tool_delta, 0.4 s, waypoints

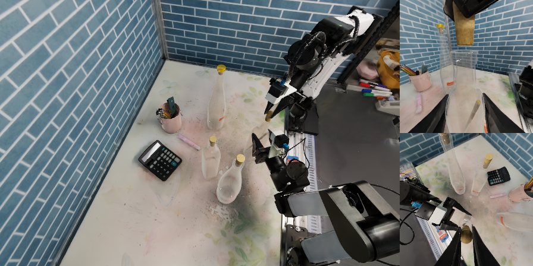R 219 493 385, -46 78 -44, -69 0 72, 19. L 220 610 374, -28 -7 96, 96 0 28, 55. Camera 795, 0 85 53, 100 0 0

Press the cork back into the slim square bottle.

R494499512501495500481 L469500497500485501459
